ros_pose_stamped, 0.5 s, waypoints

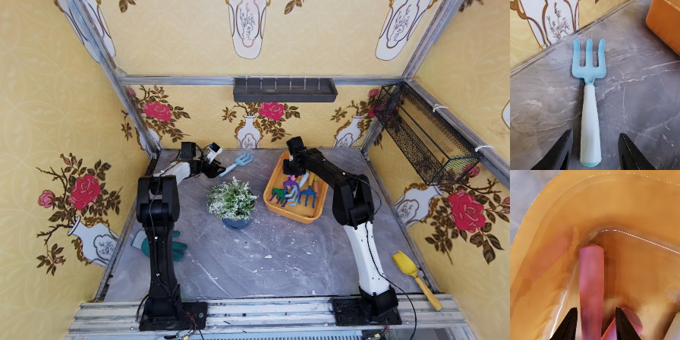R 567 -129 39, 46 8 -88, -1 -100 -9, 34. L 575 204 63, 48 -66 -58, -75 -65 12, 40. Camera -60 56 796, 64 -2 -77, -2 -100 0
right_pose: {position: {x: 0.5667, y: -0.1292, z: 0.0385}, orientation: {x: -0.970, y: 0.015, z: -0.237, w: 0.045}}
right_gripper: {position: 0.0342}
left_pose: {position: {x: 0.5747, y: 0.2044, z: 0.0630}, orientation: {x: 0.819, y: -0.346, z: 0.392, w: 0.237}}
left_gripper: {position: 0.0403}

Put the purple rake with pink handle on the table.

right_pose: {position: {x: 0.5909, y: -0.1228, z: 0.0208}, orientation: {x: -0.965, y: 0.020, z: -0.256, w: 0.050}}
right_gripper: {position: 0.0339}
left_pose: {position: {x: 0.5746, y: 0.2044, z: 0.0626}, orientation: {x: 0.820, y: -0.345, z: 0.391, w: 0.238}}
left_gripper: {position: 0.0410}
